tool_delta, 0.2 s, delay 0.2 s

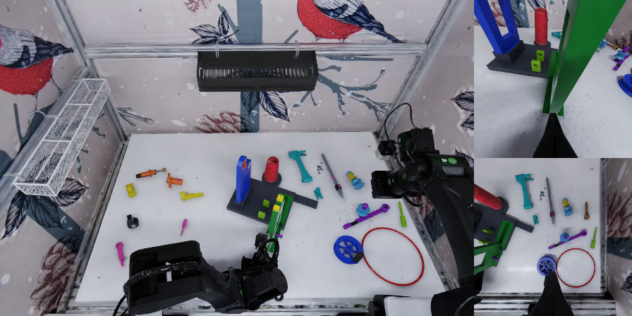R 387 634 424, -2 91 41, 100 2 0, 0. L 83 828 328, 29 44 85, 96 -10 -27, 0. Camera 876, 0 76 65, 100 0 0

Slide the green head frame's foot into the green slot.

R497502493499501498500 L496502503501499502500
